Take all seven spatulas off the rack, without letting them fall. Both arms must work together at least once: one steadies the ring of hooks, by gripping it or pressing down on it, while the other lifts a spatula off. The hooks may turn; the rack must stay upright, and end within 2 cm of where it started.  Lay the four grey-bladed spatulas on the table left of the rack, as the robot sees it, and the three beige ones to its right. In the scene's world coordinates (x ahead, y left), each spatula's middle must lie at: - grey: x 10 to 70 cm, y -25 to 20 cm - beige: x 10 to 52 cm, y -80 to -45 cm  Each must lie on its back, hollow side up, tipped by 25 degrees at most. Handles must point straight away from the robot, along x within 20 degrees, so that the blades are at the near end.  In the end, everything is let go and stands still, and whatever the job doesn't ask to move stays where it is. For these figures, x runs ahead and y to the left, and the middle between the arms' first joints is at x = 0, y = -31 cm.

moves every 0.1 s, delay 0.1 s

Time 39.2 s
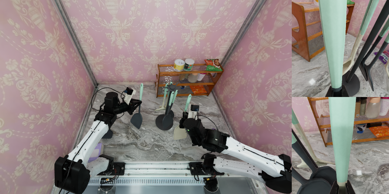C551 R562659348498537593600510499011 L495654363578530554561480423011

R511527512482494497490 L481534511480494511491
R511526515481494497490 L479536510479493512491
R510521515484495497490 L482530508483495510491
R511524516483495497490 L480532509482494510491
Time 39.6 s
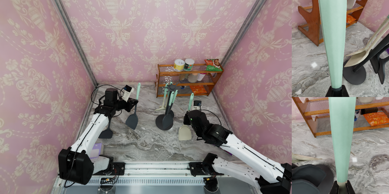C551 R570666353502552586600507494011 L488661369570546554569474433011

R510526517481493497490 L479534509480494511491
R510523516483495498490 L481529508483495510491
R511525518482495498490 L479533509481494511491
R511528518481494498490 L477536507479494511491
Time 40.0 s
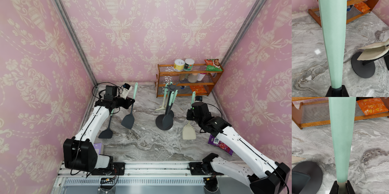C551 R577672359505565576600503491011 L482668375561560552576472442011

R510524516484494498490 L480531506482495510491
R513527517483495498490 L478535506481494510491
R513528517482495498490 L478538505479493511491
R511525517484496498490 L481533504481494510491
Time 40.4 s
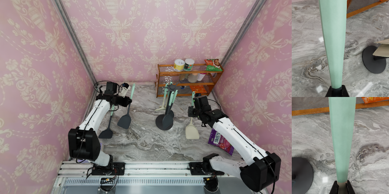C551 R582679365507576564600499491011 L476675380552572546583472451011

R514529517483496498490 L479536505480494511491
R515531515481496498490 L477539503479493511491
R515528514483497499490 L479535502481494510491
R516532514482497499490 L478539501479493510491
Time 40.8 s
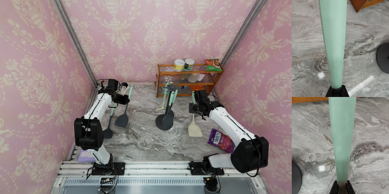C551 R588686373510585551599494491011 L470684387541582539589474461011

R516535512481496499490 L478541499478492510491
R515532512482496499490 L480537499480493509491
R517536511481497499490 L479540497479492510491
R517538510480497499490 L479541495478491510491
